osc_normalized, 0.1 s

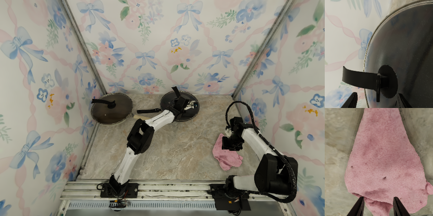R 221 -333 74, 1 -1 -100, -14 -99 1, 41. L 527 -62 156, 85 -20 -49, -53 -19 -83, 54. Camera -118 78 882, 63 -1 -77, 1 -100 1

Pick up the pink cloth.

[0.001, -0.003, -0.013, 0.000, 0.000, 0.000, 0.13, 0.012, -0.004, -0.012, 0.002, -0.006, -0.002, 0.05]
